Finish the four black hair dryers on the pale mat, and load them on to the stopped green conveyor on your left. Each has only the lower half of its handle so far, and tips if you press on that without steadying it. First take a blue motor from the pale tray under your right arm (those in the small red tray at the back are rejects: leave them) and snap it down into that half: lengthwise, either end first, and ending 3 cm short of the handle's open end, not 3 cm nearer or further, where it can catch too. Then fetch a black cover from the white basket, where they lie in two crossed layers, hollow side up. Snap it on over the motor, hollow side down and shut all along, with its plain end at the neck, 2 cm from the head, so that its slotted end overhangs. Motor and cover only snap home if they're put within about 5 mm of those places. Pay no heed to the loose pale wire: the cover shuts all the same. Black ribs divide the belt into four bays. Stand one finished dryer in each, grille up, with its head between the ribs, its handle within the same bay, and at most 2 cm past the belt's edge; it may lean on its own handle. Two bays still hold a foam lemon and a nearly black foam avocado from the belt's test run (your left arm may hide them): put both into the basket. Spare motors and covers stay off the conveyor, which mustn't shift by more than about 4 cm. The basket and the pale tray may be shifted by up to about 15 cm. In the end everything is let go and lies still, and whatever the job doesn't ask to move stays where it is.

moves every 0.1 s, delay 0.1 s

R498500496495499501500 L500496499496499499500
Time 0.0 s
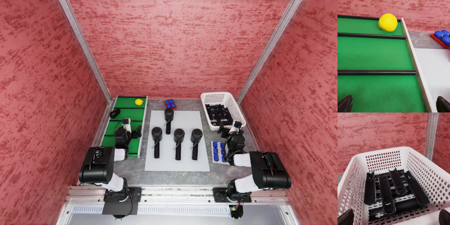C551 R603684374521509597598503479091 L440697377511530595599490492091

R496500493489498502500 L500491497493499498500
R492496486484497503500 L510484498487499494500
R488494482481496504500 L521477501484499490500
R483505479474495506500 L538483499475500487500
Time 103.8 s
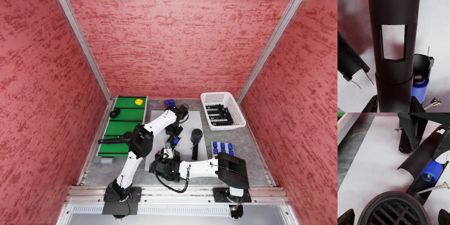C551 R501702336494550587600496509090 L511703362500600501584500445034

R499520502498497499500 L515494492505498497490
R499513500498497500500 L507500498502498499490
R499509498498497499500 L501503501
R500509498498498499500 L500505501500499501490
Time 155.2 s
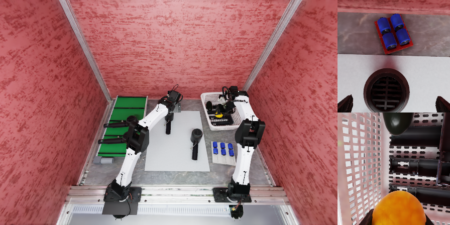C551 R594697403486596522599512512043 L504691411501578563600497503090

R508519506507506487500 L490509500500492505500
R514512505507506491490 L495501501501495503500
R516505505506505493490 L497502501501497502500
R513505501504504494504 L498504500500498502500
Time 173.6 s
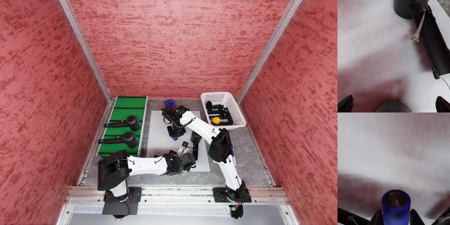C551 R514692363498600506596500528028 L521704326528577558590500456090

R512498533498499498490 L500488506504499499500
R510507514496498496490 L498481502504498499500
R509511502495497496490 L495473498504498499500
R508514493494497495490 L490464494504496498500
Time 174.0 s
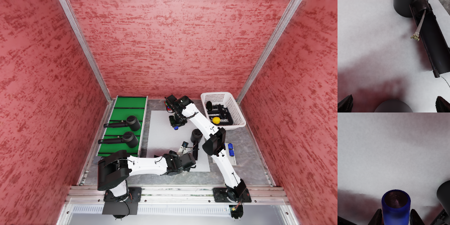C551 R516689373496599510596501526028 L521704325527578557590501455090

R506514494494498496490 L487454493504494496500
R505513496495499497490 L490454496504485496500
R503512498496499497490 L492461499504478497500
R502512498496499498490 L491472501503470498500
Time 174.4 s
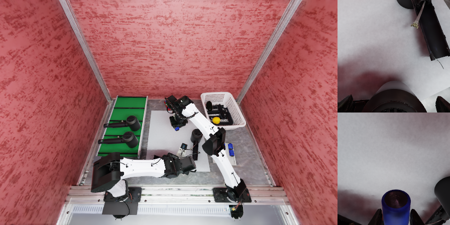C551 R517689372498600508596500527028 L519697319523580556592500462090

R502511499497499498490 L486482502503466501500
R502506498 L483486503502462502500
R501502498 L483483503503461501500
L485482501502460500500
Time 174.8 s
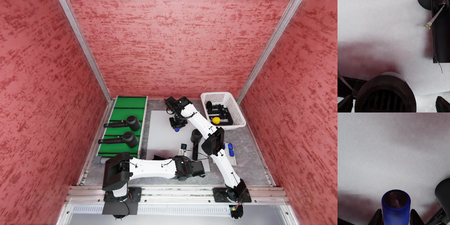C551 R517692372499600506596499528028 L519697316505583556599502488090

L485483499501461501500
R499499499 L488483501503465501500
R498499499 L489484502503470501500
R498499500 L488485503504480501500
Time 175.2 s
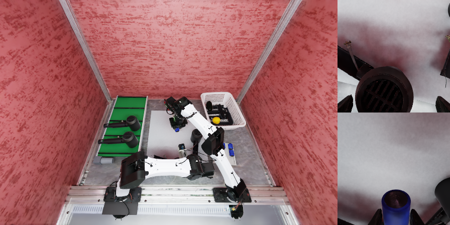C551 R517692372500600506596499529028 L520696314485584553597503524090

L489485504504489501500
L490486505504495501500
R501499498 L494486506504498500500
R501499498 L497486506504499500500
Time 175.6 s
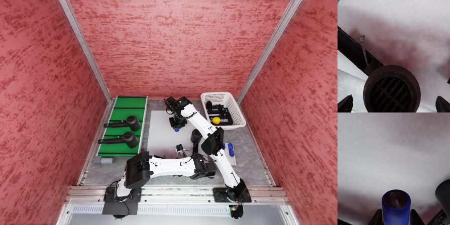C551 R516692372499600506596499529028 L518695313477583550593504536090

R501499498 L497486507504500500500
R501499498 L498487507504500500500
R502500497 L498490506504501500500
R503501496 L499492506503501499500
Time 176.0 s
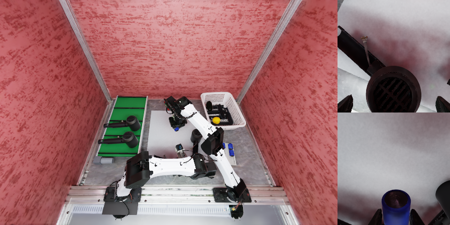C551 R516692373498600507596500529028 L517694313476582551593504537090

R503501496 L500493505
R503501496 L500494503
R503501496 L500495501
R503501496 L500497501
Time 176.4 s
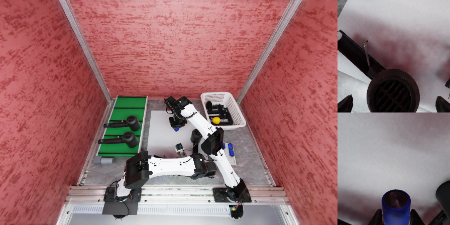C551 R516692373498600507596500529028 L517692314477582553593503537090

R503501496
R503501496 L501502500
R503501496 L500503500
R503501496 L500503500
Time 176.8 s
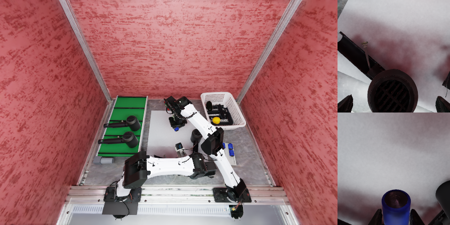C551 R516692373498600507596500529028 L517691314478582553593502536090

R503501496 L500503500
R503501496 L500503500
R503501496 L500503500
R503501496 L499503500
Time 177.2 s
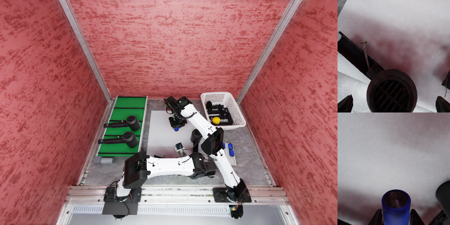C551 R516692373498600507596499529028 L517692314478582553593502536090

R503500496 L499502500
R502499497
R502499497
R502499497
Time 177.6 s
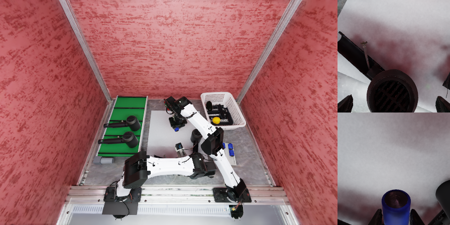C551 R516692373499600507596499528028 L517692314478582553593502536090

R502499497
R502499497 L501511502500500499500
R502499497 L502522505500501497500
R502499497 L500532507500501499500
R502499497 L500535508
R502499497 L502529507501500498500
